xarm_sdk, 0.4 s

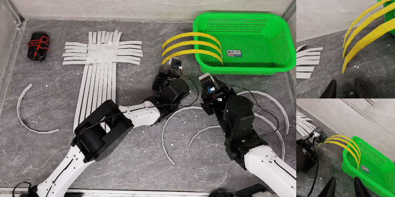R 361 -208 171, 94 18 -28, 30 -83 48, 28. L 488 -77 35, 95 3 -30, -5 -97 -24, 29. Camera 4 -2 859, 40 -1 -92, 0 -100 1
right.set_servo_cartesian([360.8, -207.7, 171.0, 120.2, -56.6, 74.9])
right.set_gripper_position(273)
left.set_servo_cartesian([488.2, -77.1, 35.4, -141.2, -67.5, -39.5])
left.set_gripper_position(278)

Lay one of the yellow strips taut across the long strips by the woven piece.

right.set_servo_cartesian([360.7, -207.7, 170.7, 120.5, -56.6, 74.7])
right.set_gripper_position(265)
left.set_servo_cartesian([489.5, -74.9, 38.9, -139.3, -68.4, -40.3])
left.set_gripper_position(270)
